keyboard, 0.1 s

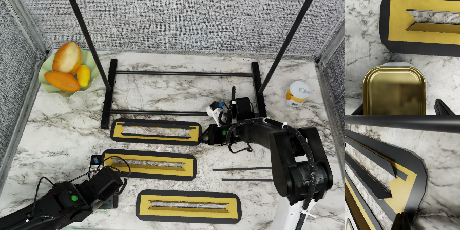R 103 879 410, -71 69 16, 70 67 23, 0. L -213 854 221, 0 91 41, 100 1 0, 72. Camera 893, 0 87 50, 100 0 0

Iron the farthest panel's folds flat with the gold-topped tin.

L> x17
